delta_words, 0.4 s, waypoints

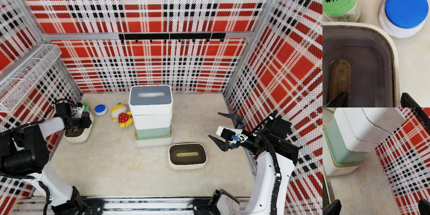R 217 479 301, -69 27 67, 35 -68 64, 95. L -483 736 491, -1 83 56, 100 1 1, 63. Camera 795, 0 77 64, 100 1 0

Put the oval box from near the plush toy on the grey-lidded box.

R left 14 near 4 tipaway 4 ccw 2 tipright 1 open 1 L right 0 ccw 1 close 56
